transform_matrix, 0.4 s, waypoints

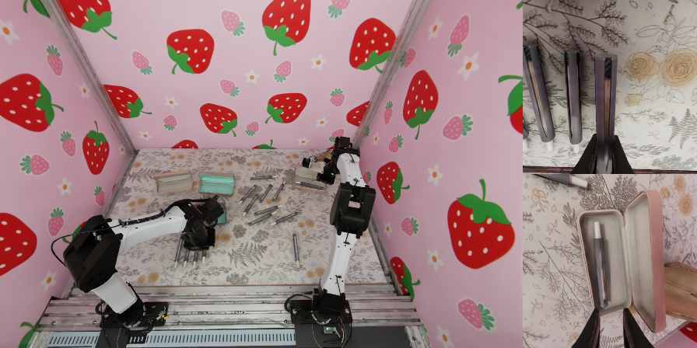R 508 -374 98, 37 19 -91, 89 -34 29, 23. L 205 104 49, 1 -2 -100, 6 -100 2, 14. Camera -148 -78 893, 65 -3 -76, -2 -100 3
right matrix: 0.254 0.894 0.368 0.508 0.923 -0.338 0.185 -0.374 0.290 0.293 -0.911 0.098; gripper: 0.023
left matrix: 0.998 0.058 0.007 0.205 0.058 -0.998 -0.022 0.104 0.005 0.022 -1.000 0.049; gripper: 0.014

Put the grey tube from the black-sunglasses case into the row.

right matrix: 0.263 0.917 0.300 0.503 0.937 -0.317 0.145 -0.390 0.228 0.243 -0.943 0.083; gripper: 0.022
left matrix: 1.000 0.002 0.003 0.203 0.002 -1.000 0.000 0.104 0.003 0.000 -1.000 0.025; gripper: 0.000
